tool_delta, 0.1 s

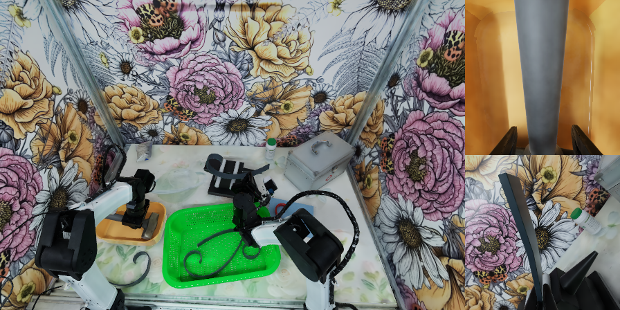R 61 693 544, 20 -3 98, 58 81 -10, 4. L -372 824 432, -29 96 5, 10 -2 99, 51. Camera 877, 0 73 68, 100 1 0

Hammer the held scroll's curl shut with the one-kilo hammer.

R490511500498499497496 L503498512501501500501
